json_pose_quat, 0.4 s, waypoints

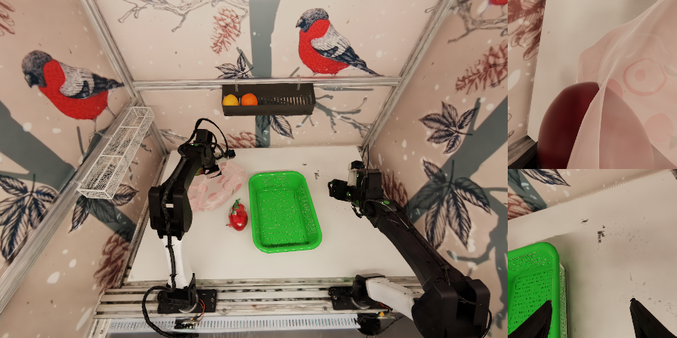R 351 -272 189, 76 10 -64, -9 -96 -25, 72. L 515 244 140, 47 -7 -88, -85 -31 -43, 79. Camera -105 62 864, 64 0 -77, -2 -100 -1
{"right": {"position": [0.351, -0.272, 0.189], "rotation": [0.097, -0.901, 0.092, -0.413], "gripper": 0.072}, "left": {"position": [0.515, 0.244, 0.140], "rotation": [0.114, -0.781, 0.575, -0.216], "gripper": 0.079}}

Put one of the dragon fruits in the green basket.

{"right": {"position": [0.351, -0.273, 0.189], "rotation": [0.096, -0.901, 0.092, -0.412]}, "left": {"position": [0.456, 0.135, 0.184], "rotation": [0.093, -0.664, 0.695, -0.258], "gripper": 0.073}}
